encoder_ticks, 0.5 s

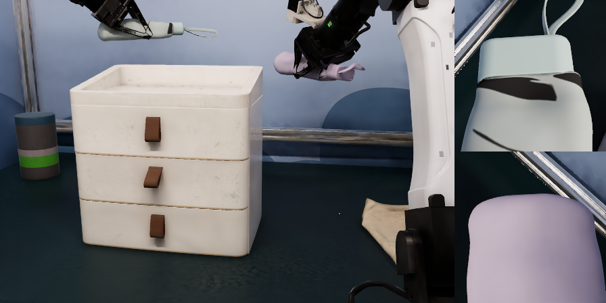R joints 10 114 111 -42 -20 -31, 521 -155 250, 59 45 -67, 70 -70 15, 47. L joints -5 116 130 -65 37 41, 474 158 320, 44 -65 -62, -85 -52 -5, 47. Camera -396 -180 314, 95 19 -24, 20 -98 0
2162,3346,3311,1568,1823,1700,47,1987,3367,3523,1304,2473,2512,47

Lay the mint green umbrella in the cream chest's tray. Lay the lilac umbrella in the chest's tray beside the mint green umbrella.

2186,3302,3315,1515,1802,1659,18,1901,3310,3511,1164,2528,2624,18
